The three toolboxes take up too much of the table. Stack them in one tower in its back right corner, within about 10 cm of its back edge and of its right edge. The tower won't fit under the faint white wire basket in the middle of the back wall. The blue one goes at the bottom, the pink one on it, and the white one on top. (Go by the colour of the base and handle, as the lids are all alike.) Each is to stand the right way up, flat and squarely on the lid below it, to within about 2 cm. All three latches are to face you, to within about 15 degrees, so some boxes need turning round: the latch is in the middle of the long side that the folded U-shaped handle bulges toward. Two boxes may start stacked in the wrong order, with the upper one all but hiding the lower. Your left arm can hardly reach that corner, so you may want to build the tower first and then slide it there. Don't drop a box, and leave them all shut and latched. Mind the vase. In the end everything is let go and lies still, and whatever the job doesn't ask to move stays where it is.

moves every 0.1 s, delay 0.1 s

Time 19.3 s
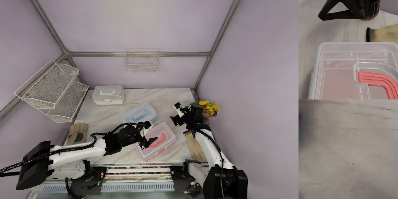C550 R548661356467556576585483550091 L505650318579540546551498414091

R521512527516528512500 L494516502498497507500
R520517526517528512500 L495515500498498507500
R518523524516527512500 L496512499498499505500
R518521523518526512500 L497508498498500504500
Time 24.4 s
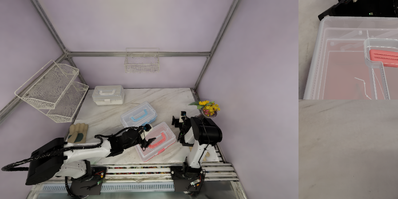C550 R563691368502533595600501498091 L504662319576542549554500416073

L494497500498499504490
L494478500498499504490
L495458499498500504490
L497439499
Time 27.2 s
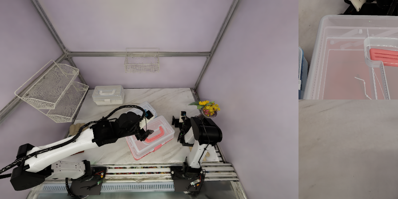C550 R563691368502533595600501498091 L500632319565561545554503416073

L513420501508501482490
L512423502508501482490
L512428502509500481490
L511432501508501482490
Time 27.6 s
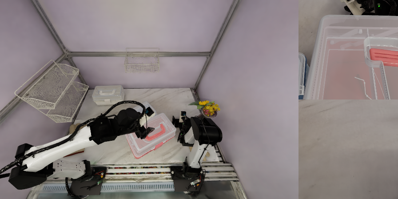C550 R563691368502533595600501498091 L501626320566560545554503416073

L510431500508501483490
L511428501508501482490
L511428501509500481490
L508434503509500481490
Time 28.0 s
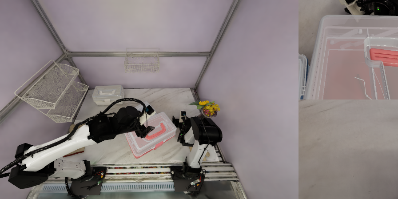C550 R563691368502533595600501498091 L501622320565561545554504416073

L506440506508499482490
L500443514508497483490
L495443522509495482490
L489443531509493482490
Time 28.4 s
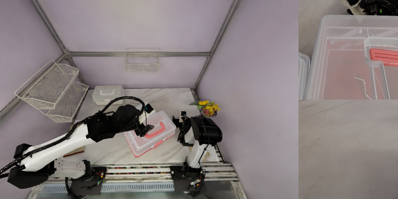C550 R563691368502532595600501498091 L499622322564561546556504417073

L486443535510493482490
L490443528511495482490
L490444527511496482490
L490445528512496482490
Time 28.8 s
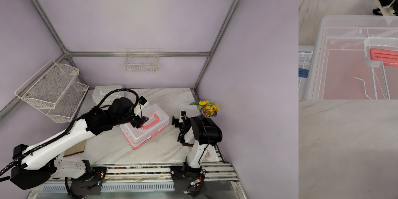C550 R563691368502532595600501498091 L491622333558561553565504424072

L489445530512496483490
L487446534513496483490
L489446535513497483490
L492447534514499483490
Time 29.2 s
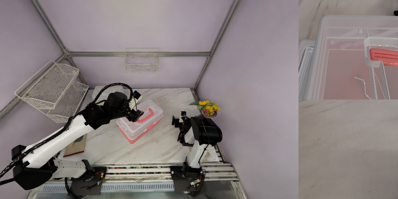C550 R563691368502532595600501498091 L483623343554562558572503430072

L494449536514501484490
L495451538515503484490
L496451537515504485490
L496454535515504486490
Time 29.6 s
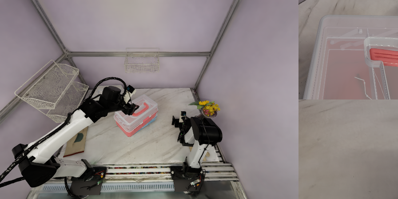C550 R563691368502532595600501498091 L475624354552561560575500434073

L498457531515505488490
L500459526515505489490
L503459521514505490490
L507464514513505490490
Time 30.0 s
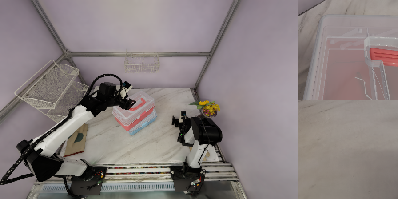C550 R563691368502532595600501498091 L470625363554558561575499434073

L509467509513504491490
L510470506512504491490
L510472505512504491490
L508474504511503492490
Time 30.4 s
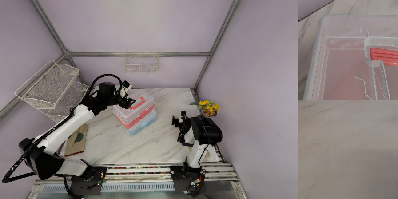C550 R563691368502532595600501498091 L470626365556556562575500433073

L508473502510503492490
L507475501509503493490
L506477500508503494490
L505477499508502494490
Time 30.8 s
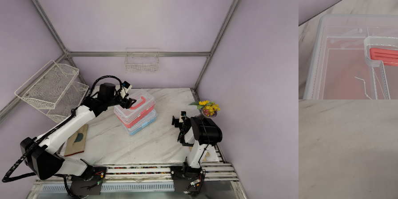C550 R563691368502532595600501498091 L471627366557553563574500433073

L505476498507502495490
L505475497507502495490
L504475497506502496490
L504475497506502496490
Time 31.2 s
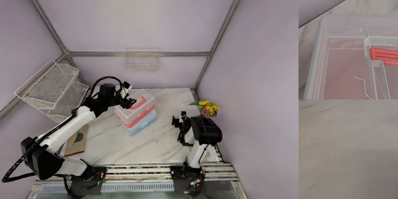C550 R563691368502532595600501498091 L471627367558552563574500432073

L504475497506502496490
L504475497506502496490
L504476497506502496490
L504476497506502496490
L504477498506502496490
L504478500506501496490
L504479502506501496490
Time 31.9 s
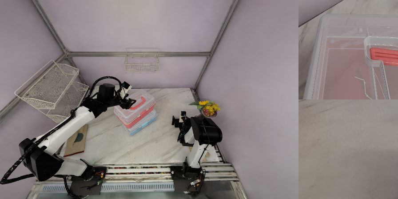C550 R563691368502532595600501498091 L471627366558552563574500432072

L504480504506501496490
L503482504505500496490
L503486504505500497490
L502490503503500497490
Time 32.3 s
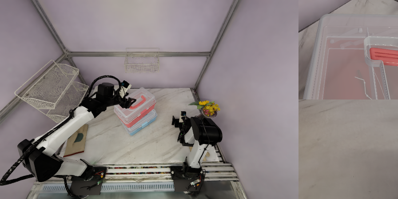C550 R563691368502532595600501498091 L471623366560549564573500432072

L501495503
L501498502
hold
hold
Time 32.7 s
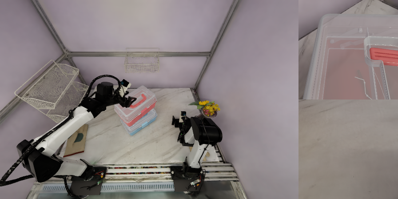C550 R563691368502532595600501498091 L472621366561546564573500431072

hold
hold
hold
L505508501
L511515502500501501490
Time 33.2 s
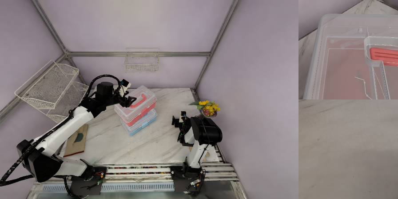C550 R563691368502532595600501498091 L472621366561546565573500431072

L510523502
L507533502
L502541502497499503490
L499543502496498503490
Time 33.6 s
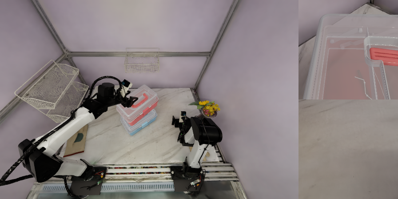C550 R563691368502532595600501498091 L474620366563542565572501430072

L499536502497498503490
L499528503498498502490
L499521503498499502490
L499518503498499502490
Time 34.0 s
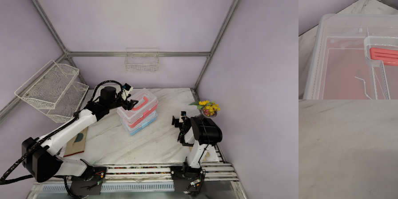C550 R563691368502532595600501498091 L474628366563544564572500430072

L499519502497499503520
L499521501497499503520
L499521501497499503518
L495533497492499507500
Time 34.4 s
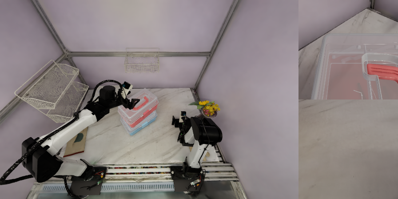C550 R563691368502532595600501498091 L476623368565536567572501430090

L494530494488499509500
L494519494488499509500
L478505502486494509500
L462492511486490509500
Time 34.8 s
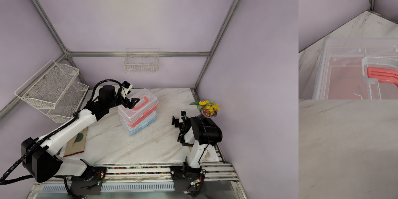C550 R563691368502532595600501498091 L475621367565536567572501430091

L451504516483487510493
L446526518480485510493
L449545515477486511500
L463549508478490510500
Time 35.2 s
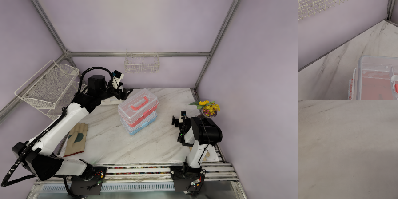C550 R563691368502532595600501498091 L465608373558536573578501438085

L463541509480490509495
L460533509482489508495
L453530513482487507500
L461532509483489507500
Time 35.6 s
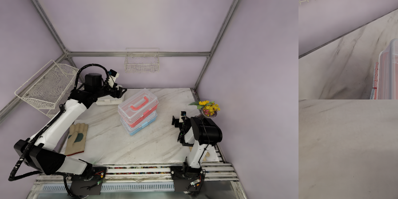C550 R563691368502532595600501498091 L453613379547547575585498447081

L462537509482489507495
L462540510481489507495
L456540515481487506500
L463538510482489506500
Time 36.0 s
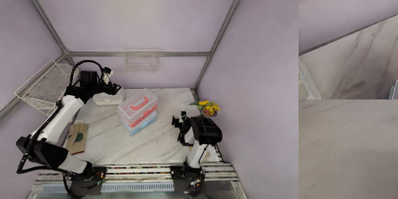C550 R563691368502532595600501498091 L442615385539552576590497456076

L465542510482488505495
L467544511482488505495
L462547516481486505500
L467545511482488505500
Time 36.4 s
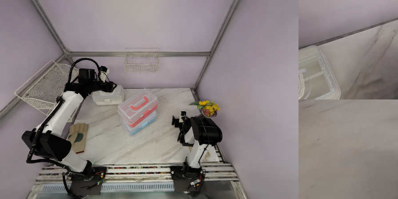C550 R563691368502532595600501498091 L433619391530557576594496466072

L470548510482489505495
L471550510482489505495
L469553515483487505500
L472549510484489504500
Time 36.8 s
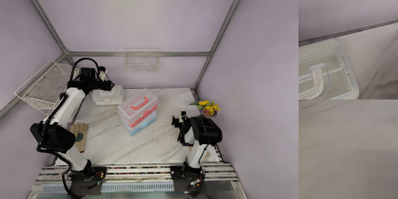C550 R563691368502532595600501498091 L426626399521563575597496476068

L472551510483489504500
L472548512484488504500
L469551516484487505500
L473550508484489504500
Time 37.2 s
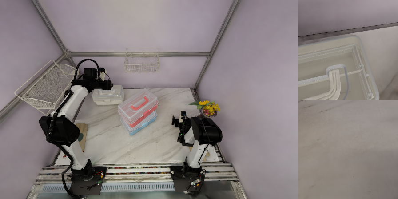C550 R563691368502532595600501498091 L420634406513567573599497485068

L473552507483489504492
L473549505483489504492
L474546507484489504495
L475548503483489504500
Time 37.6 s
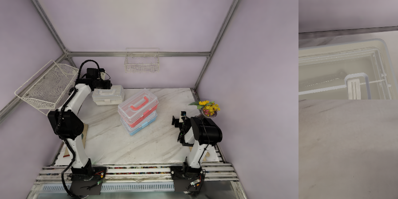C550 R563691368502532595600501498091 L415641414506570571600497494061

L478547498483491504500
L480544494484492503500
L481540492484493503500
L482538491485494503500
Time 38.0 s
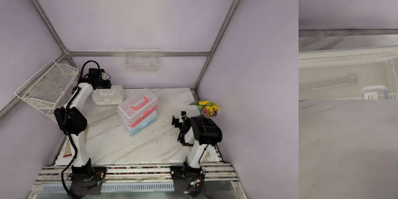C550 R563691368502532595600501498091 L411646418501572569600498501060

L484537491485494503500
L485538489485495503500
L485538490485495503500
L485538490485495503500
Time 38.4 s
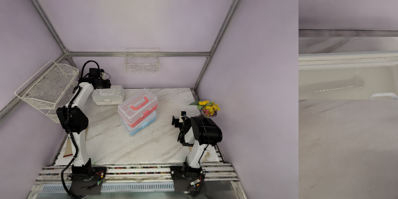C550 R563691368502532595600501498091 L409648420499573568600499503060

L486536488485495503500
L487535486485496503500
L489534484486497502500
L489532484486497502500
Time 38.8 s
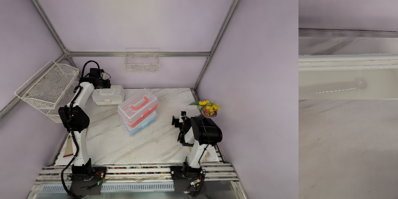C550 R563691368502532595600501498091 L408649421497574567600499505060

L490532484486497502500
L490532484486497502500
L491529485487498502500
L494522487490498502500
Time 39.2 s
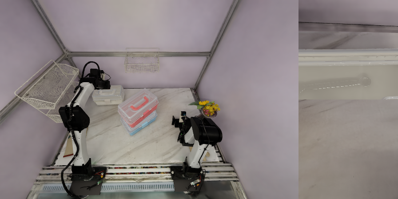C550 R563691368502532595600501498091 L407653420495577564600500507060

L497512490493499501500
L500503493497500501500
L501501496
L501500498
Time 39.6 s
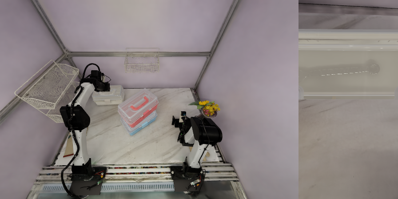C550 R563691368502532595600501498091 L405658418493581558600502509060

L502499499
L502499499
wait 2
L502498500
L502496500
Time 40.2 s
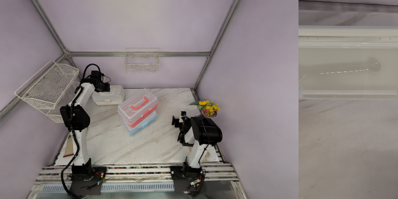C550 R563691368502532595600501498091 L405659417493582557600502509060

L501496501
L501495501
L500494501
L501494501
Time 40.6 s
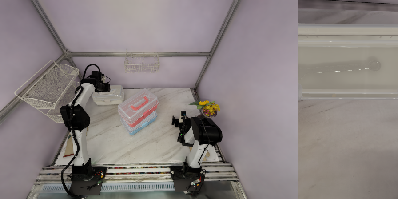C550 R563691368502532595600501498091 L405659417493582557600503509060

L500500502499500499500
L499507502497500499500
L500512502496500499500
L501524501493500499500
L501536499491500499500
L501539499491500499500
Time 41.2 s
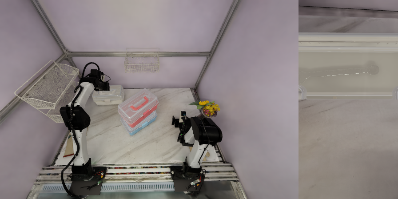C550 R563691368502532595600501498091 L405657418493581558600502509060

L501535498493500499500
L501532498494500499500
L501529497495500499500
L501522498497500499500
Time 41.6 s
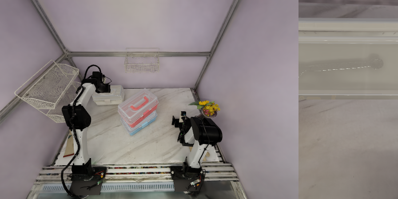C550 R563691368502532595600501498091 L405663417493584554600503509060

L501517496
L501510494498499499500
L502510488496497499500
L503510484493495499500
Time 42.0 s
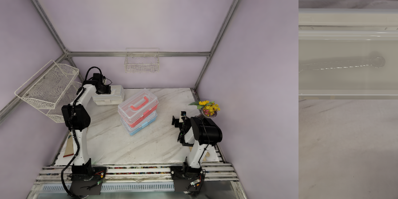C550 R563691368502532595600501498091 L405665417493584554600503509060

L504511476490491499500
L504512470488487499500
L507513462485484498500
L509514457483481497500
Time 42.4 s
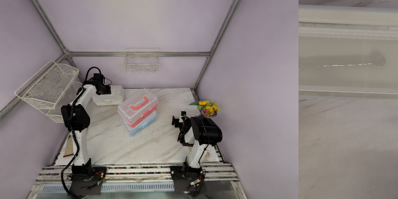C550 R563691368502532595600501498091 L405665414490584553599502516060

L511515455482480496500
L512516453481478495500
L514516453482477495500
L515516453483477495500
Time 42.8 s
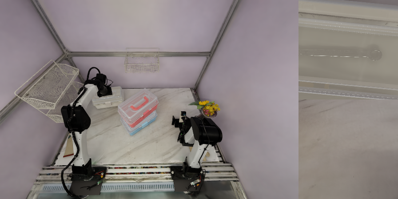C550 R563691368502532595600501498091 L408664408484588545595501532060

L516516452485476496500
L517517452487476496500
L518518453488476497500
L519518455488475497500
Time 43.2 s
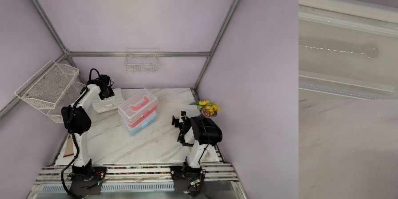C550 R563691368502532595600501498091 L413663400479590538586499551060

L519518458489474498500
L520519458489474498500
L521519458489474498500
L522519458489474498500
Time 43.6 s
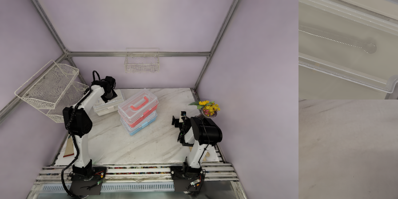C550 R563691368502532595600501498091 L418663393473590533573497568060

L517519462488478498500
L515519465488482498500
L509519471488488498500
L505518477488492499500
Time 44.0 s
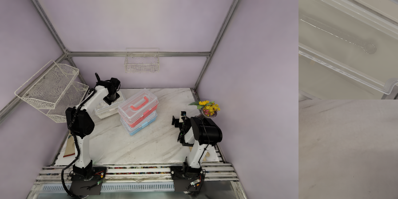C550 R563691368502532595600501498091 L423663388469591528559496580060

L501512481488499499500
L498505484488505500500
L497497486490506502500
L497490488492505504500
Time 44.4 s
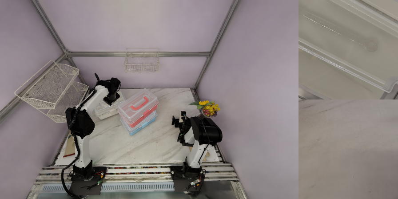C550 R563691368502532595600501498091 L424662386470592525558496581060

L497486490495503506500
L495485493497501508500
L494494492496501508500
L495500492495501507500
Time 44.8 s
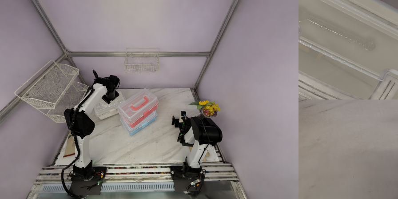C550 R563691368502532595600501498091 L423655385469591527560497580060

L495506492494501506500
L495507493495500505500
L496507494495500505500
L496507494495501505500
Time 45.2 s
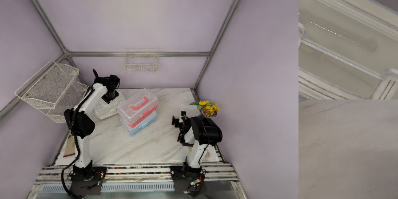C550 R563691368502532595600501498091 L423655385467591526560498580060

L497507495495501504500
L498507497496500503500
L499506499
L500504499
